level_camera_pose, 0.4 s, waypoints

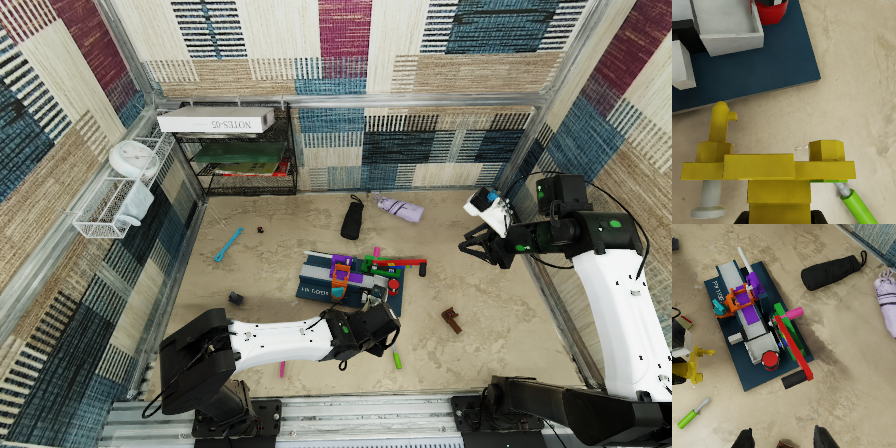R 275 537 385, -60 68 43, 60 2 80, 32. L 89 780 284, 36 84 40, 88 -16 -45, 27. Camera 863, -1 78 63, 100 1 0
R569634346440568543560502580032 L522695321536584540588484455027

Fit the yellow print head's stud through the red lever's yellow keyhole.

L539687346542567561590463478021
